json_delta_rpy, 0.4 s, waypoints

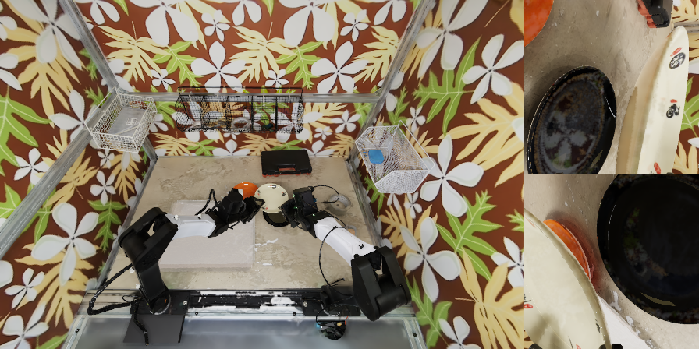R 329 -146 120, 56 41 -72, -58 -42 -70, 3. L 353 -46 108, 56 -67 -49, 19 -47 86, 51. Camera -114 -62 906, 63 1 -78, 1 -100 0

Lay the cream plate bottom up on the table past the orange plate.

{"right": {"position": {"x": -0.1, "y": -0.6, "z": -0.7}, "rotation": {"roll": 0.0, "pitch": 0.0, "yaw": -0.2}, "grip": 0.00}, "left": {"position": {"x": 2.7, "y": -5.7, "z": 7.6}, "rotation": {"roll": -0.7, "pitch": -1.9, "yaw": 0.2}, "grip": 0.55}}
